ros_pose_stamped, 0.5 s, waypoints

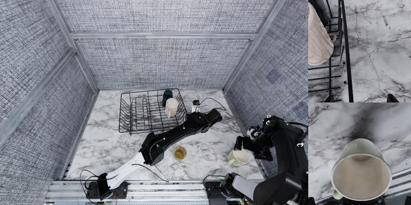R 146 -403 145, 1 0 -100, -41 -91 0, 95. L 372 -169 137, 76 1 -65, 1 -100 -1, 56. Camera -61 65 795, 64 0 -77, 0 -100 0
right_pose: {position: {x: 0.1462, y: -0.4033, z: 0.1453}, orientation: {x: -0.977, y: 0.211, z: -0.003, w: 0.002}}
right_gripper: {position: 0.0947}
left_pose: {position: {x: 0.3716, y: -0.1691, z: 0.1372}, orientation: {x: -0.909, y: -0.002, z: -0.417, w: 0.004}}
left_gripper: {position: 0.0565}

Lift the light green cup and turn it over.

right_pose: {position: {x: 0.1554, y: -0.4100, z: 0.1000}, orientation: {x: -0.978, y: 0.207, z: -0.013, w: -0.006}}
right_gripper: {position: 0.0952}
left_pose: {position: {x: 0.3634, y: -0.1714, z: 0.1608}, orientation: {x: -0.921, y: -0.011, z: -0.388, w: -0.044}}
left_gripper: {position: 0.0559}
